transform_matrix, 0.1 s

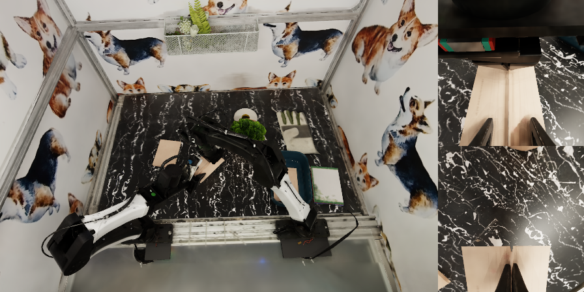R 277 35 116, 13 -14 -98, -70 -71 1, 2. L 214 93 116, 61 -60 -51, -71 -71 -1, 40. Camera -191 1 983, 52 1 -86, -3 -100 -3
right matrix: 0.700 -0.703 0.130 0.277 -0.688 -0.712 -0.140 0.035 0.191 0.009 -0.982 0.116; gripper: 0.002
left matrix: 0.355 -0.706 0.612 0.214 -0.367 -0.708 -0.604 0.093 0.860 -0.010 -0.510 0.116; gripper: 0.040

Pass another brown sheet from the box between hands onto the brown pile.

right matrix: 0.702 -0.700 0.127 0.274 -0.685 -0.714 -0.145 0.035 0.193 0.015 -0.981 0.118; gripper: 0.000
left matrix: 0.352 -0.699 0.622 0.213 -0.348 -0.715 -0.606 0.093 0.869 -0.003 -0.495 0.114
